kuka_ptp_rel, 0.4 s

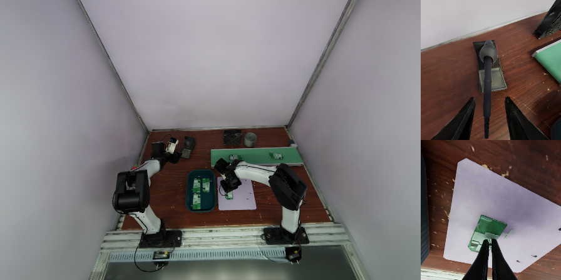R joints 46 110 72 -49 1 23, 239 -57 29, 0 0 -100, 39 -92 0, 3. L joints 4 100 56 2 22 19, 457 267 101, 69 -34 -64, -44 -90 0, 47. Camera -106 35 898, 64 1 -77, -2 -100 -3

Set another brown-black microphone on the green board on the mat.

R: PTP_REL {A1 -0.01, A2 0.26, A3 -0.42, A4 0.48, A5 0.00, A6 0.01}
R: GRIP(0.0)
L: GRIP(47.6)
